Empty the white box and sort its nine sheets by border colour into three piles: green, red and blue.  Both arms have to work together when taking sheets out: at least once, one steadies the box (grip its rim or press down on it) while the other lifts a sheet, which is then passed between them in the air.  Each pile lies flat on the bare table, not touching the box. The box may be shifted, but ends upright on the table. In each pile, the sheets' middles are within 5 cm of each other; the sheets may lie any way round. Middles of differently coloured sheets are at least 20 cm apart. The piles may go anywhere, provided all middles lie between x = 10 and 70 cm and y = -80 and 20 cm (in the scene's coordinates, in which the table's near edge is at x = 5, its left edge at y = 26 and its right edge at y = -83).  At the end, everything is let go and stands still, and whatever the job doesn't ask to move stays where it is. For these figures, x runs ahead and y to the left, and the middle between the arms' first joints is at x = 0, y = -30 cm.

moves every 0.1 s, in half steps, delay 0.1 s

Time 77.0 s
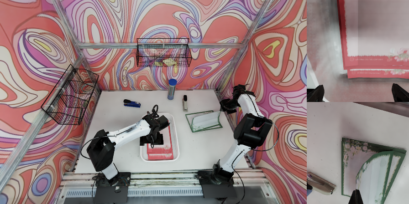C550 R620688384492596528527529408001 L494696325499600498600501505091

R490526528
R492524529
R492520529
R492520529
R494516526
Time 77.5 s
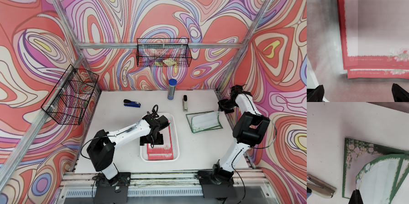C550 R619691387491596527527529408001 L495696325499600498600501505091

R495512522
R497510518
R497508516
R498510514
R496510514
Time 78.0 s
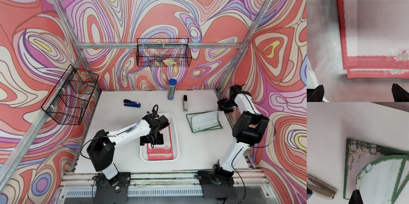C550 R619692388491596528526529408001 L495696325499600498600501505091

R495510511
R497506507
hold
hold
hold
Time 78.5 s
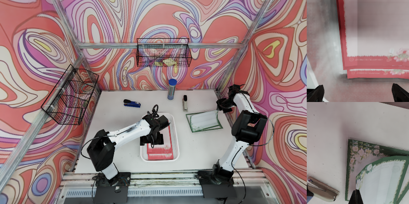C550 R619693390491596528525529408001 L495696325499600498600501505091

hold
hold
R497518512 L501520524501502507500
R494534524 L502538546500502515500
R494538526 L503540549500502515500
R491548531 L501550533502504510500
